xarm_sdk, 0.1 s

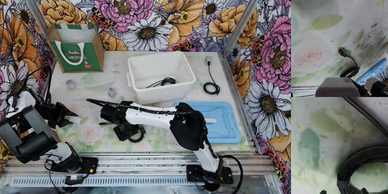R 146 80 36, 3 1 -100, 59 -81 1, 34. L 181 334 108, 22 -60 -77, 78 -37 51, 34. Camera -162 -7 844, 55 2 -83, 6 -100 2
right.set_servo_cartesian([145.6, 79.6, 36.3, 179.2, -1.6, 36.2])
right.set_gripper_position(302)
left.set_servo_cartesian([181.0, 333.7, 108.0, 146.3, 22.5, 50.4])
left.set_gripper_position(305)

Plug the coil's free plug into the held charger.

right.set_servo_cartesian([155.4, 92.5, 54.3, 184.5, -6.7, 44.6])
right.set_gripper_position(309)
left.set_servo_cartesian([180.9, 333.6, 108.2, 146.3, 22.5, 50.4])
left.set_gripper_position(0)
